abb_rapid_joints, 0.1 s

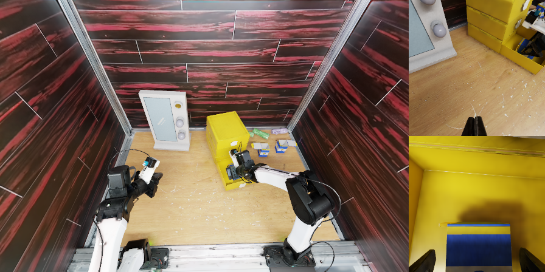R joints 25 106 59 -9 4 4, 400 -124 45, 53 19 -83, 33 -94 0, 80. L joints 7 47 45 -36 35 24, 265 239 241, 71 -48 -51, -56 -83 1, 0. Camera -76 60 882, 66 -2 -75, -2 -100 1
T_ROB_R: MoveAbsJ [24.9,106.0,59.3,-8.9,3.7,4.4], vmax, fine, tool0;
T_ROB_R: g_MoveTo 79.7;
T_ROB_L: MoveAbsJ [7.1,47.1,44.8,-36.0,34.8,23.5], vmax, fine, tool0;
T_ROB_L: g_MoveTo 0.0;

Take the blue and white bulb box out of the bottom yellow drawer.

T_ROB_R: g_MoveTo 76.8;
